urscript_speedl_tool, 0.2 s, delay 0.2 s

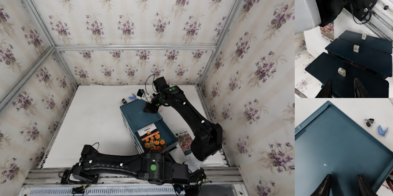R -5 633 460, -58 79 20, 32 0 95, 40. L 87 650 178, 26 83 50, -77 49 -41, 31. Camera 866, 0 76 65, 100 0 0

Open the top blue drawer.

speedl(in_tool([0.003, -0.004, -0.001, 0.00, 0.00, 0.00]), a=5) # right
rq_move(138) # right
speedl(in_tool([0.010, 0.000, -0.002, 0.01, -0.01, 0.00]), a=5) # left
rq_move(163) # left
